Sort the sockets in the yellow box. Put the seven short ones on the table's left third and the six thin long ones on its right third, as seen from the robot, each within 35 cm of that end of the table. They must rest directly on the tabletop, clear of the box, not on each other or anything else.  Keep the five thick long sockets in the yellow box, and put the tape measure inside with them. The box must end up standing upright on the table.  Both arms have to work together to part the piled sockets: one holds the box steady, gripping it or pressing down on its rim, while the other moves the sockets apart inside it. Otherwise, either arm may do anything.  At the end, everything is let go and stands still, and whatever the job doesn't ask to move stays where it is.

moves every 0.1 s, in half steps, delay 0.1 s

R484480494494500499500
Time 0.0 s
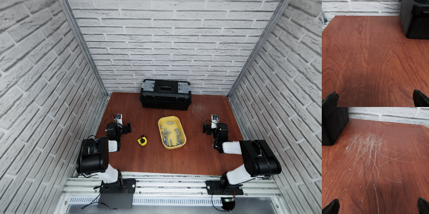C551 R592703377503543590600491501094 L433702378502542591600499498093

R466460489488498501500
R426438480477498498500
R400426474468498500500
R372462454447500497492
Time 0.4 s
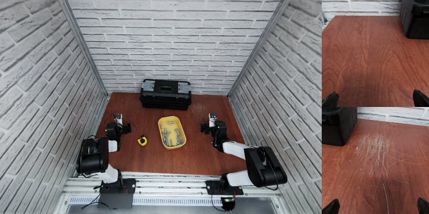C551 R583695376499547588599491506094 L433702378502542591600499498093

R365508432431504494492
R356542416418506490495
R357556406413506486500
R364550406415508485500
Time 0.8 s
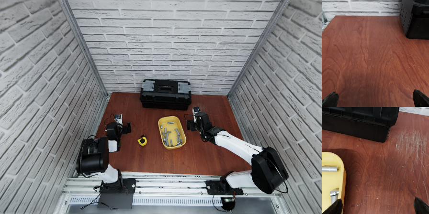C551 R553688371491568573598495517086 L433702378502542591600499498093

R370538407418508486500
R387528415427508489500
R400524416433504490500
R435522426446504491500
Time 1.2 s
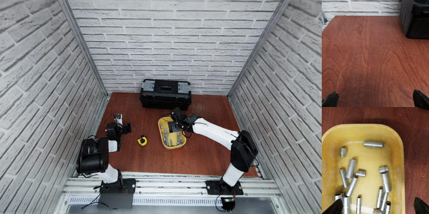C551 R526691362491589545598499522086 L433702378502542591600499498093

R459518439457504490500
R490514453470504491500
R503510469480504492500
R510508479487504492500
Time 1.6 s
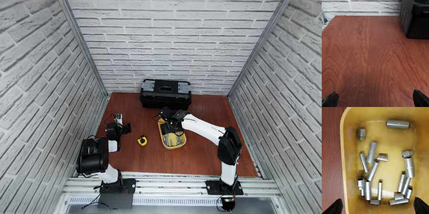C551 R517693356492596528598501522086 L433702378502542591600499498093

R507506486491502494500
R503506491494502494500
R503504491495500496500
R501504494
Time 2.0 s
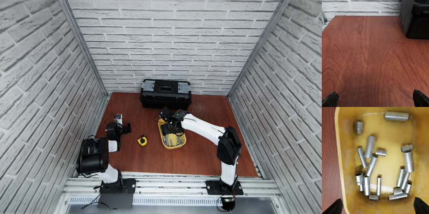C551 R518693354494597525598500521086 L433702378502542591600499498093

R502502496
hold
hold
hold
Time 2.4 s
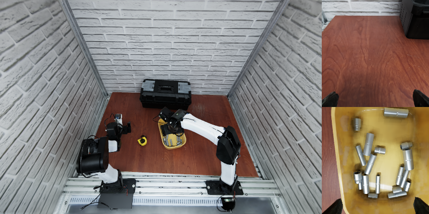C551 R518694354496597523598500521086 L433702378502542591600499498093

hold
R499500491494502502460
R502500482488502503460
R506520467477502508460
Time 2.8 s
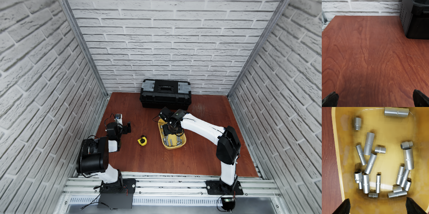C551 R518694353495597522598500520057 L433702378502542591600499498093

R509542456470504509475
R512580461471504507484
R511608471477504506500
R508606490487504506500
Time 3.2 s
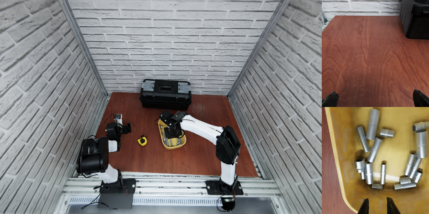C551 R518700346493599509598505520022 L433702378502542591600499498093

R501594504496504508500
R495562513503504508500
R494538516506504508500
R497528514504502507500
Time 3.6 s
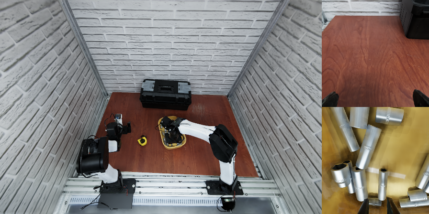C551 R519714344493600504598506519022 L433702378502542591600499498093

R502530511
R506532506
R509534503
R512528504
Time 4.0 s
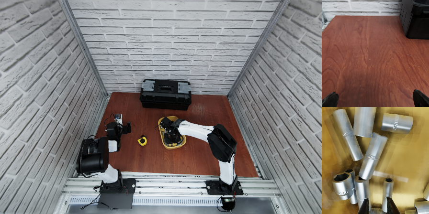C551 R518717345490599506598508519022 L433702378502542591600499498093

R511526502
R511524502
R511524502
R511524502
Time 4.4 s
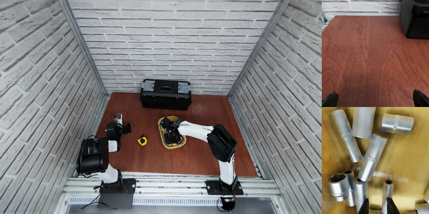C551 R518717345490599506598509519022 L433702378502542591600499498093

R511524502
R511522502
R511522502
R511522502
R511522502
R511510502
R511498502
R511498502499502498486
R511498502499502498486
R508498502500502500493
R507498500
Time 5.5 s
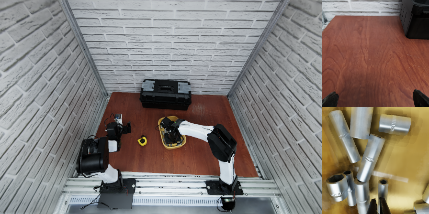C551 R518717346490599506598509519005 L433702378502542591600499498093

R507498500
R507498500
R506498501
R504496499
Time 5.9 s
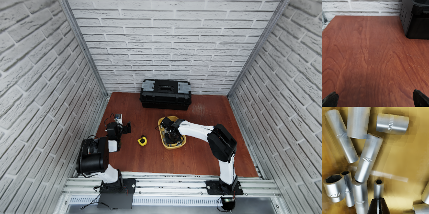C551 R519717346490599506598509518004 L433702378502542591600499498093

R504496499
R504496499
R503496501
R503496501
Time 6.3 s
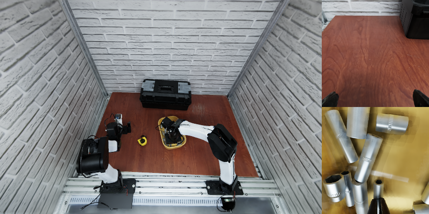C551 R519717346490599506598509518004 L433702378502542591600499498093

R503496501
R503496501
R503498501
R503498501
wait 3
R500496500500500500517
R501494502500500500517
R498472501500500500510
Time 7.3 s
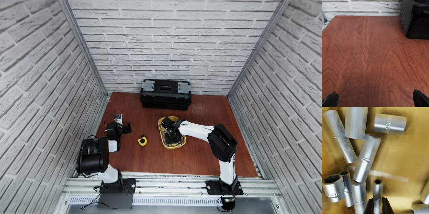C551 R519717346490599506598509518016 L433702378502542591600499498093

R497450502
R493412504
R488382508505500504500
R490390507505500504522
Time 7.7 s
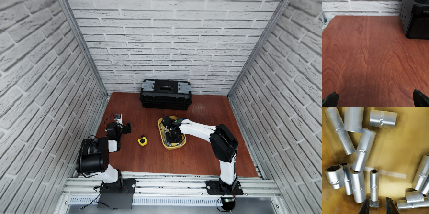C551 R520711345492600504598507518021 L433702378502542591600499498093

R496412501501500502522
R503456493498498497511
R503484491
R499496496
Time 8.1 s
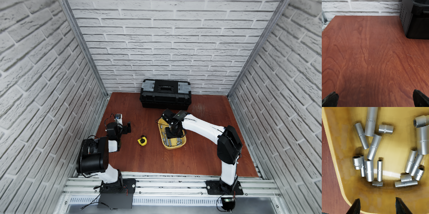C551 R519698346490599507598509518042 L433702378502542591600499498093

R493496500
R489494502
R489494505
R489494505
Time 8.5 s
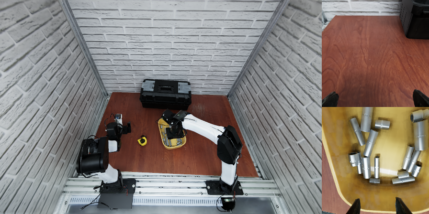C551 R520698345492600505598507518042 L433702378502542591600499498093

R491498504
R494502502
R497506499
R498506501
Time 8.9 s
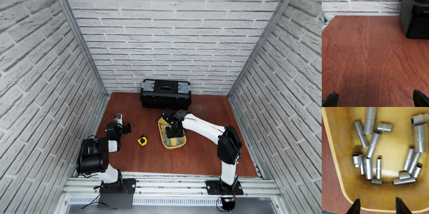C551 R519697346490599506598508518042 L433702378502542591600499498093

R498506501
R498506501
R498506501
R500506500
R500504500
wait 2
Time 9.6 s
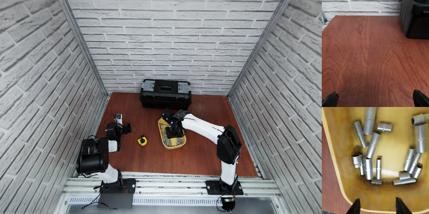C551 R519698346491599506598508518042 L433702378502542591600499498093

R498518501493502507479
R495536503485504513479
R494568502481504515489
R497596499478502515500
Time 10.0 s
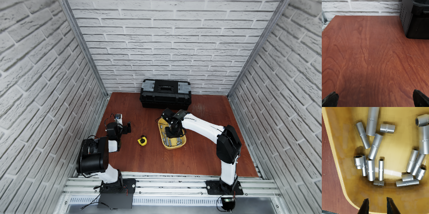C551 R519699347488599504598511517022 L433702378502542591600499498093

R497596495485500510500
R491580497492498510500
R487550499497498509500
R488532501500498510500
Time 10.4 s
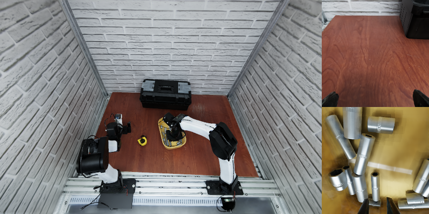C551 R520714346487599497598514514022 L433702378502542591600499498093

R493528500500498507500
R498530497
R499530496
R501530494
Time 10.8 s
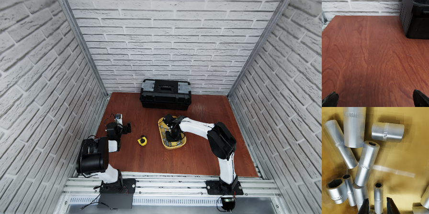C551 R518717347484599498598516514022 L433702378502542591600499498093

R503526493
R502520492
R502514492
R502512492
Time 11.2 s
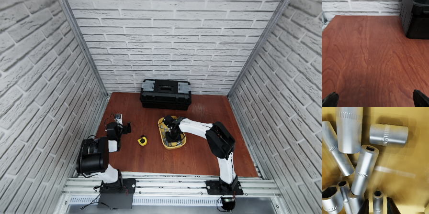C551 R518719348484599498598516514022 L433702378502542591600499498093

R503512491
R503512491
R503510491
R504510492
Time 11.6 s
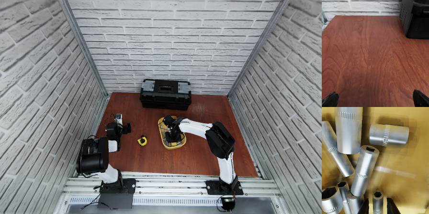C551 R518720347484599498598516514022 L433702378502542591600499498093

R504508492
R504510492
R502510492
R503510491496500501486
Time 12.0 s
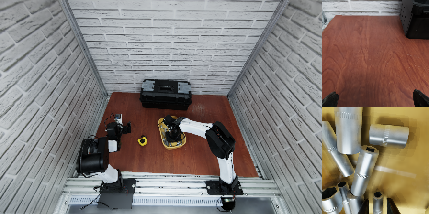C551 R518720347483599498598517514022 L433702378502542591600499498093

R504510492496500501486
R502508492497500499493
R502508492
R503508493
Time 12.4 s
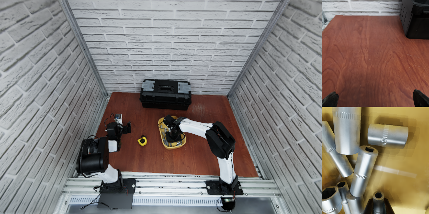C551 R518720347483599498597517514011 L433702378502542591600499498093

R503508493
R503508493497500499504
R503508493
R503508493
R502508492497498499490
R502508492497498499504
R503508493
R503508493
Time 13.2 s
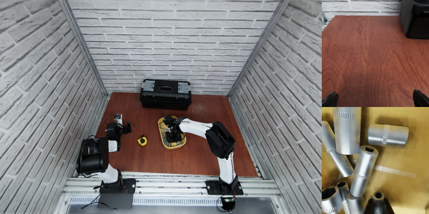C551 R518720347483599498597517514011 L433702378502542591600499498093

R503508493497500499490
R503492493 L512490499496502508460
R503476493497500499504 L524480500490504514460
R503440493 L554468502479514533468
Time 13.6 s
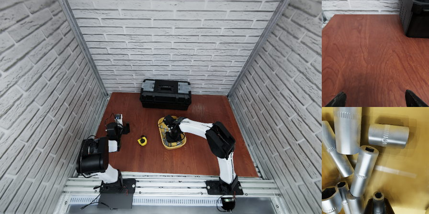C551 R518720347483598498597517515011 L434703378503544590600500497064

R503404493 L575454507470520549488
R509370496 L597470504457528568493
R519350497 L605500491441532581500
R557356491502502503500 L614528479426540591500
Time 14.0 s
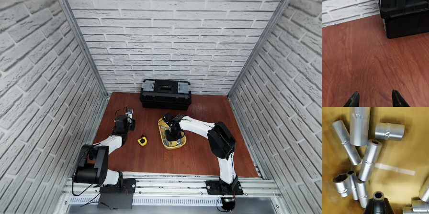C551 R518712348484599496598517514011 L451693381506552585596520481042

R589374486501504502500 L614544471418548597500
R628416479499506498500 L613548464412558598500
R651450473498506497490 L611546457410564595500
R669474468496506498490 L601538453411570587500
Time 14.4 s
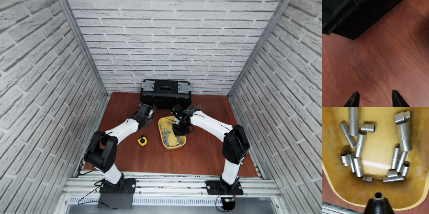C551 R531696348482598499598518511011 L478694384501578563571544445042

R674478472497504499504 L593532449412572577500
R677476477501502502500 L573530443417568566500
R679474475504500502500 L559526441422564555500
R675476473504496502490 L533524434433550543500
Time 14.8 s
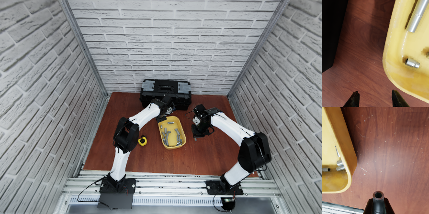C551 R561696346484599498599517501011 L500697386490593537531538413042

R673480470502494503490 L514520435442540532500
R657496471502492503504 L489516437456524525500
R645514467501490502500 L480510449466514518500
R617542469501488502500 L478508457476508514500
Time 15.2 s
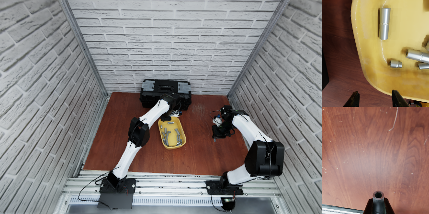C551 R592696344483599499598517494011 L506698383484596521511523403042

R599562479502488503490 L486508468482506510500
R568580490504488502490 L490510475486504507500
R546588500506488501504 L493510478487502506500
R520568508507488500500 L496510483491502504500
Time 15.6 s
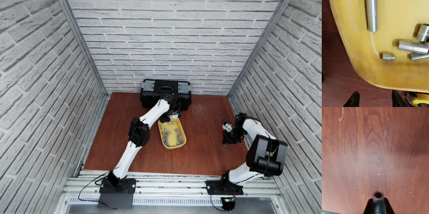C551 R608708339481598497598518494011 L504698380481597516508518402042

R510550515509492499500 L499506488494502502500
R508530516511496498490 L500502493
R505524511509498499490 L501502494
R503518508504500499504
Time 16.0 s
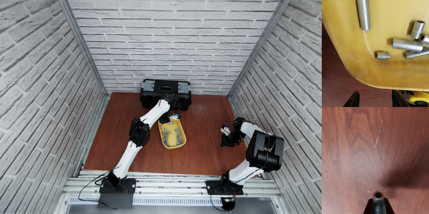C551 R609717339482598498598518499011 L504699378480597513507515401042

R502516506
R501512502
R500508500
L501496504
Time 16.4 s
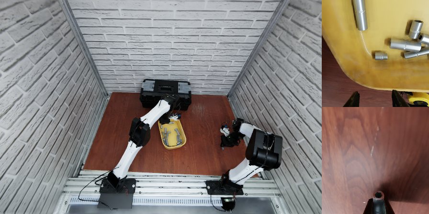C551 R610720340482598499598518499011 L504700378479597512506514401042

L501494504
R498496497 L501494504
R497496495 L502494503
R497496495 L501494502
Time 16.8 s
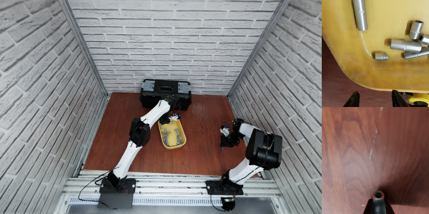C551 R610721341483598500598517499011 L504700378479597512507514401042

R497496495 L501494502
R497496495 L499494503
R497496495 L499494503
R498496497 L498494501
R499496498 L499494503
L498494501
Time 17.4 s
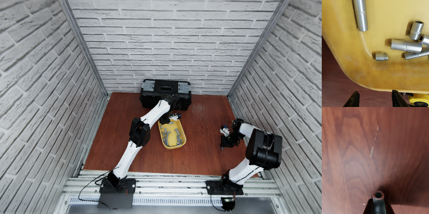C551 R609721340482598499598518499011 L504700378479597512507514401042

L500494500
L500494500
L500494500
R501498502502500499490 L500494500
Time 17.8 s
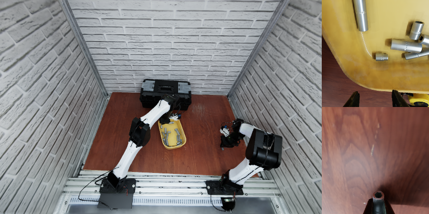C551 R609721340482598498598518498011 L504700378479597512507514401042

R501498502502500499504 L500494500
L500494500
L500494500
R501498502502500499490 L498496501
